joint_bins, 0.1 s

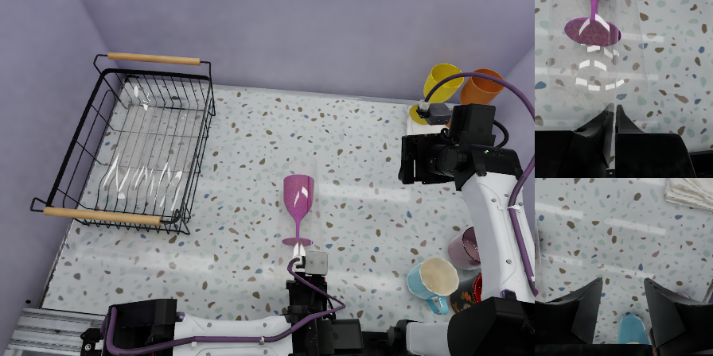R joints -9 87 80 -51 -8 -12, 359 -337 182, 54 6 -84, 10 -99 0, 56. L joints -88 114 81 -42 -51 -81, 130 -104 69, 78 -12 -61, -6 -99 12, 3. Camera 5 -14 867, 44 1 -90, 1 -100 0

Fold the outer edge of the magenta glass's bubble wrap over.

128 128 128 128 128 128 165 128 117 112 145 129 128 0
